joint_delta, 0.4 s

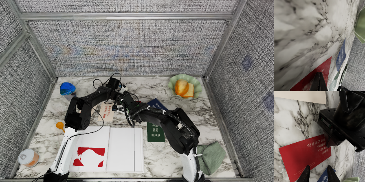R joints 41 116 78 -17 19 -50, 414 -21 67, 63 9 -77, 78 -13 62, 30. L joints -21 151 119 -28 46 -39, 502 -22 12, 7 -79 -60, 5 -60 80, 0. Camera -124 -53 888, 64 0 -77, 0 -100 0

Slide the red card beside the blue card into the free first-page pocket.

R504506499469476503499
